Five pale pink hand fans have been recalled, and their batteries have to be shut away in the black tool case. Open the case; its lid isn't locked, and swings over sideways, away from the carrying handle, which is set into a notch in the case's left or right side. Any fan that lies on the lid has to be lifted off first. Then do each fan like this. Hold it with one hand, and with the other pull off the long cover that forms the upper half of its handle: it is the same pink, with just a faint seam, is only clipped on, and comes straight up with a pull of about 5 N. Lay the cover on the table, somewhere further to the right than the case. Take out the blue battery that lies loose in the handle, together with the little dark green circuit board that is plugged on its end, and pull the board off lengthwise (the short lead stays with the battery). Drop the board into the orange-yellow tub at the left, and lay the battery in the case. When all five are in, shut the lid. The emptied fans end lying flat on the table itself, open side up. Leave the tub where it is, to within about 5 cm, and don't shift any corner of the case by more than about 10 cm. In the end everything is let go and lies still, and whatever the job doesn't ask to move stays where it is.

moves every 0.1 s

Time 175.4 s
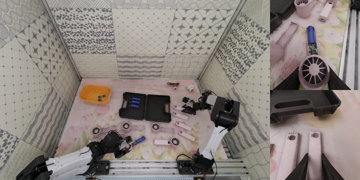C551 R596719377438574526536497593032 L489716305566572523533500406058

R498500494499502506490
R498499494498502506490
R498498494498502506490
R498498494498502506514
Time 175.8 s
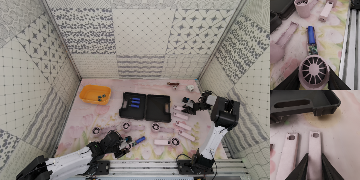C551 R596719378438574526536497593032 L489716305566572523533500406058

R498498494498502506513
R498499494498501505510
R499499495498501504500
R498499496498500503500
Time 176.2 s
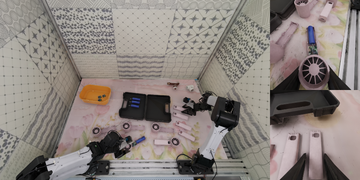C551 R596719377436572527537499593043 L489716305566572523533499406058

R498499497
R499499498
hold
hold
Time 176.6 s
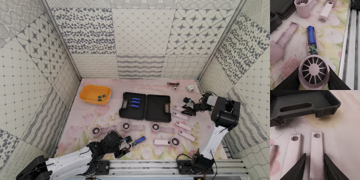C551 R595719376434571525537501593043 L489716305566572523533499406058

hold
hold
hold
R501492502
R501484502
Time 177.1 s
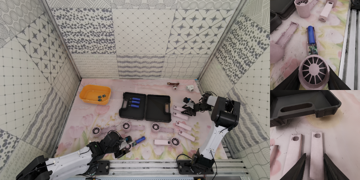C551 R595718375434571525537502593043 L489716305566572523533499406058

R501473502
R501462502
R493455497503497498500
R485451491504494498500
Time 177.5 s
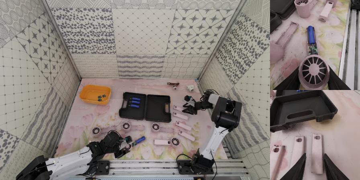C551 R595712375433571523537504593043 L489716305566572523533499406058

R478452486504491498500
R472455483503489498500
R467462480502488498500
R465466478502488498500
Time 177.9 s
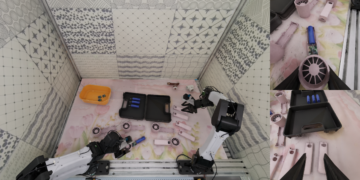C551 R587701370431571518528503596043 L489716305566572523533499406058

R464474475503488498500
R463483472502489498500
R462490470501489499500
R462493472501489499500
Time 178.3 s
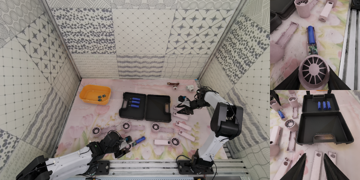C551 R575697362430570509516503599043 L489716305566572523533499406058

R463494473502489498500
R463493474503490498500
R464493476504490498500
R465493478505491498500
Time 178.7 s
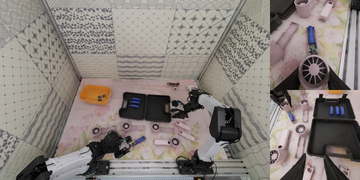C551 R563696353429570499503504600043 L489716305566572523533499406058

R465495479504491498500
R465496478504492498500
R465496479504492499500
R465496478504492499500
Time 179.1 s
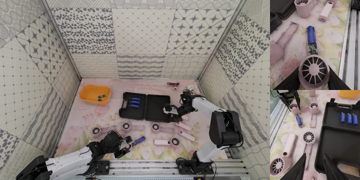C551 R551696345430570491491504600043 L489716305566572523533499406058

R465495480504492499500
R464495480504492499500
R465495480504493499500
R465496479504493499500
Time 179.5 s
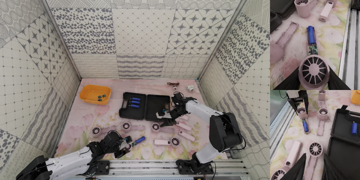C551 R539696337431570483480504598043 L489716305566572523533499406058

R465496480505493499500
R465496481505493499500
R465497481505494499500
R466497482505494500500
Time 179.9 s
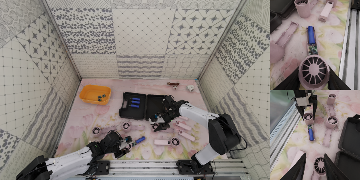C551 R527696328434570475469504595043 L489716305566572523533499406058

R465496482505494500500
R465496482505494500500
R464499483505493500500
R464503485505494501500
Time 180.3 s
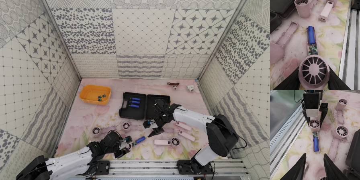C551 R517697319437571468458504591043 L489716305566572523533499406058

R469512492505494501500
R473519497505495501500
R481524502506497501500
R485525504506499502500
